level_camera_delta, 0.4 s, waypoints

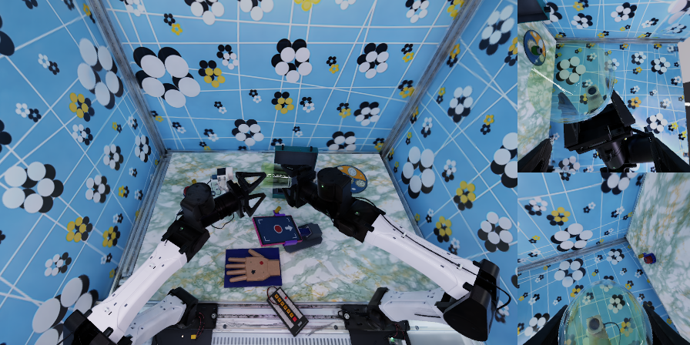R 79 550 438, -60 27 75, 1 94 -33, 68. L 6 526 384, 84 2 54, 1 -100 2, 91. Camera 883, 0 77 64, 100 0 0

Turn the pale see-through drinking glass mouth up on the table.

R497481497507500506493 L500500500500500500501
